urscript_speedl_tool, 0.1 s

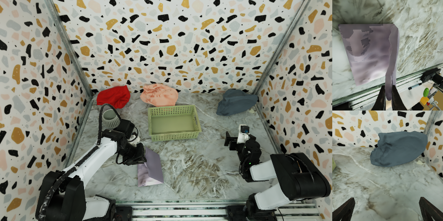R 378 770 489, 8 25 97, 100 -7 -7, 94. L -94 762 336, 49 87 2, 85 -49 19, 9. Camera 881, 1 77 64, 100 -1 0

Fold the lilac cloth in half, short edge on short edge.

speedl(in_tool([0.000, 0.000, 0.000, 0.00, 0.00, 0.00]), a=5) # right
rq_move(0) # right
speedl(in_tool([-0.003, -0.124, 0.015, -0.29, 0.01, -0.05]), a=5) # left
rq_move(255) # left
